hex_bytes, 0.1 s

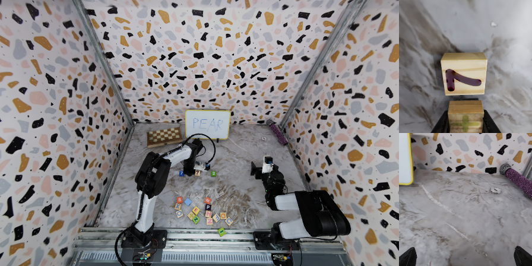R 365 784 459, 3 25 97, 100 -8 -1, 94. L -43 862 440, -1 100 0, -1 0 -100, 29. Camera 883, 1 75 66, 100 -2 0

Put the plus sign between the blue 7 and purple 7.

800800800800800800000800800800800800800CF6
